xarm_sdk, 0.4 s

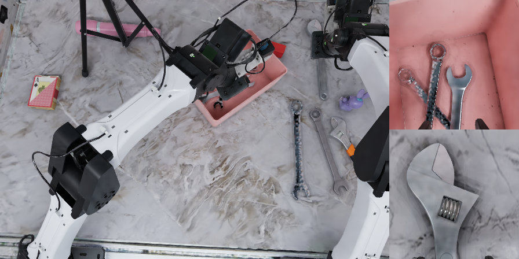R 581 -339 36, 47 -16 -87, 0 -98 18, 44. L 455 -93 84, 36 -42 -84, -85 -51 -11, 37. Camera 138 -12 732, 26 2 -96, 5 -100 -1
right.set_servo_cartesian([580.9, -339.5, 35.8, 168.0, -27.7, 5.7])
right.set_gripper_position(400)
left.set_servo_cartesian([455.4, -93.4, 84.0, -172.6, -32.6, -63.0])
left.set_gripper_position(337)

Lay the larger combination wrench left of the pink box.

right.set_servo_cartesian([582.6, -337.5, 102.7, 168.3, -29.6, 6.1])
right.set_gripper_position(411)
left.set_servo_cartesian([463.5, -102.1, 101.5, -171.0, -36.0, -65.4])
left.set_gripper_position(327)
